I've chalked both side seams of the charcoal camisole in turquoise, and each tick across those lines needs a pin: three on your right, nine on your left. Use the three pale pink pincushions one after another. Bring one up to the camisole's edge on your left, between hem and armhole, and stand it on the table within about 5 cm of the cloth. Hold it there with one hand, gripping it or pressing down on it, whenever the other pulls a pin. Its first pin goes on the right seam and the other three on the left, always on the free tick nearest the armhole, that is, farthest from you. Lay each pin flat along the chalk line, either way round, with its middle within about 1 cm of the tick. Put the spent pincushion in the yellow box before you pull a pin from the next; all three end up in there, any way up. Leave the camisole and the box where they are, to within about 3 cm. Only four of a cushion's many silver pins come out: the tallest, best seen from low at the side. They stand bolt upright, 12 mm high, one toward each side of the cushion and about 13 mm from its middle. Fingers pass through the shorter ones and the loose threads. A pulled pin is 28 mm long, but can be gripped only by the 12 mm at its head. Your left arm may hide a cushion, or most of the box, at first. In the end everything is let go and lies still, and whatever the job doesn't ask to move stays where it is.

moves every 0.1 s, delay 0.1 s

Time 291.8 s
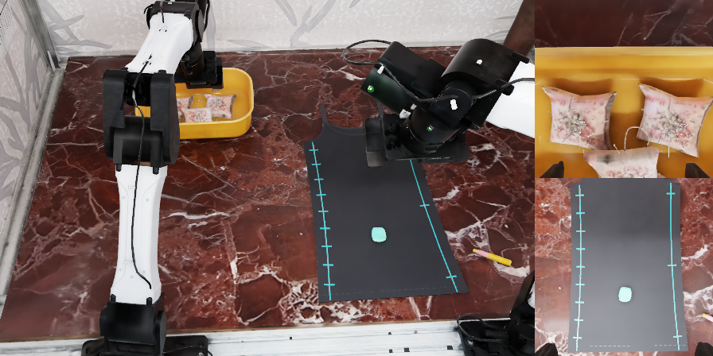C552 R551661387498591541600499507093 L462701463497594533600502504076

L501465499505501501500
L502463499506501501500
L502463499506501501500
L501466497506501501500
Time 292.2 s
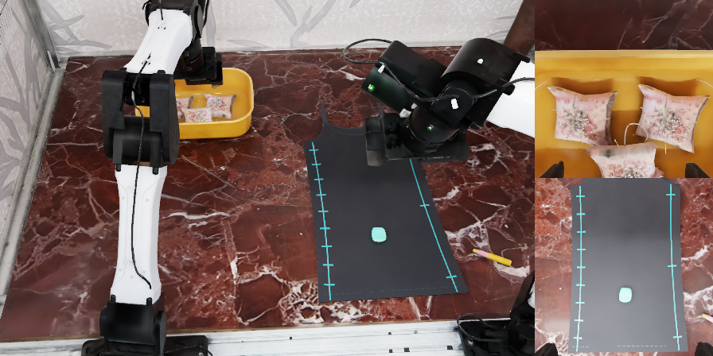C552 R551661388498591541600499507093 L462698463497594534600502504076

L502467498506501501500
L502469499506501501500
L502472498505501501500
L502474498505501501500
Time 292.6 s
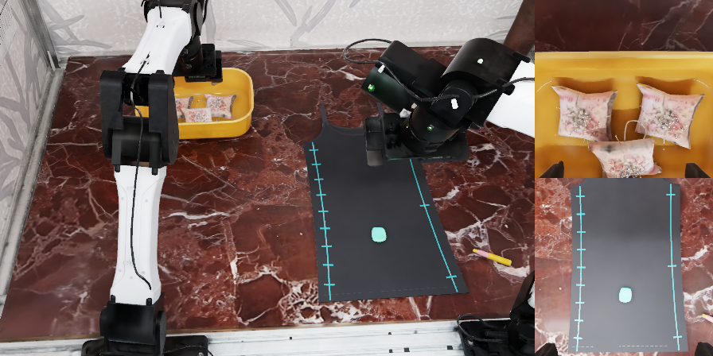C552 R551661388498591541600499507093 L462696463497594535600501504076

L502475498505501501500
L501477499504500501500
L499486499
L500497499
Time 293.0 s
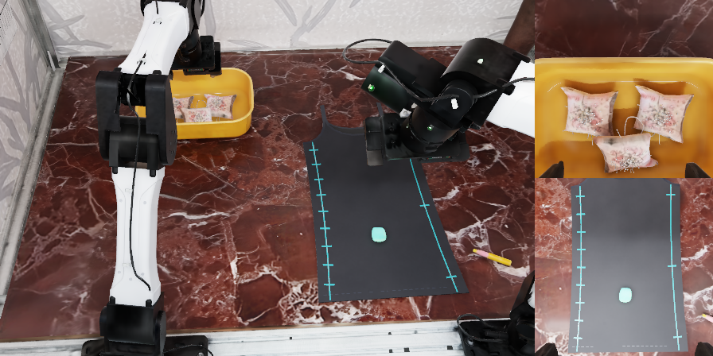C552 R551661388498591541600499507093 L461689463497592539600501505076

L500503499
L501503500
L500503501
L500503501
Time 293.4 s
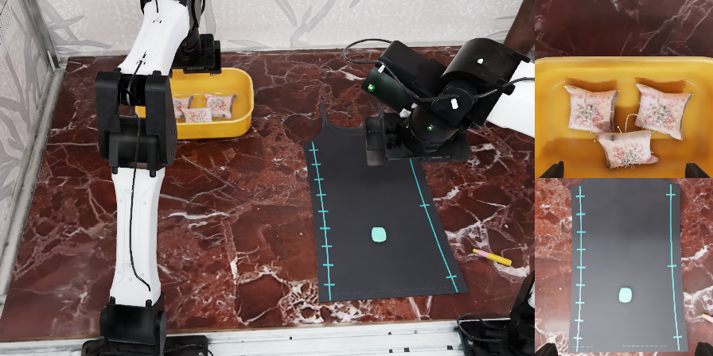C552 R551661388498591541600499507093 L461689463496592539600502505076

L500502502
L500503502
L500503502
L500505501
L500505500
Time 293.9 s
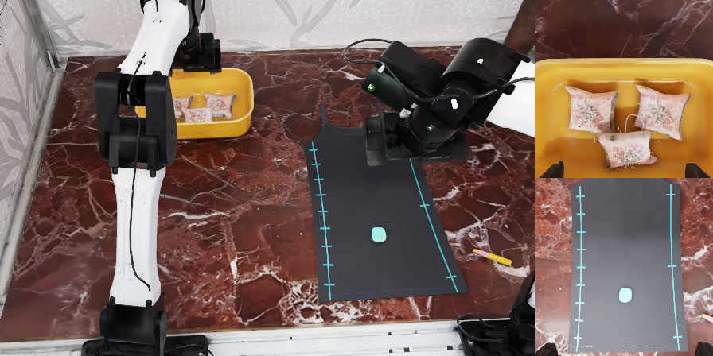C552 R551661388498591541600499507093 L461688463496592539600502505077

L500505500
L500505500
L500505500
L500505500
L500504500
L500504500
L500503500
L500502500
hold
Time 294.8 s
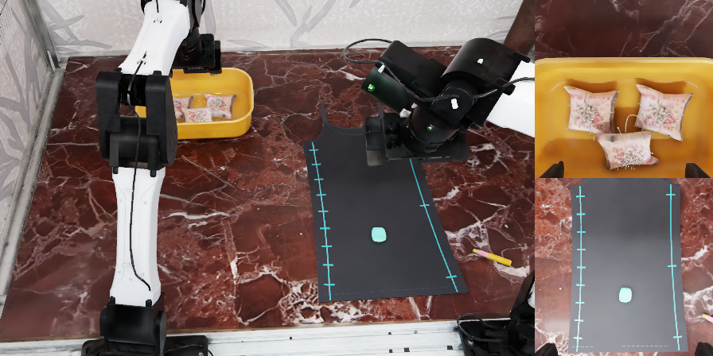C552 R551661388498591541600499507093 L461689463496592539600502505077

hold
hold
hold
hold
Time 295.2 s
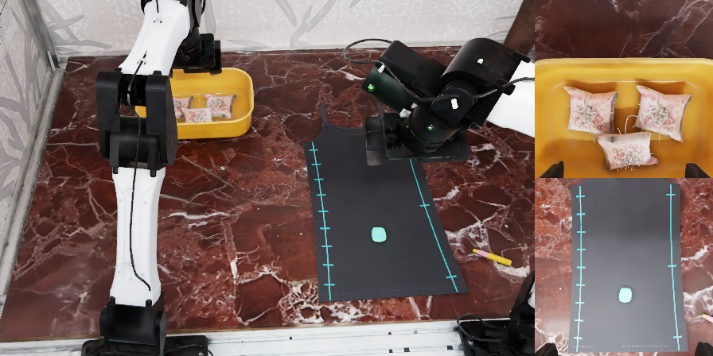C552 R551661388498591541600499507093 L461689463496592539600502505077

done
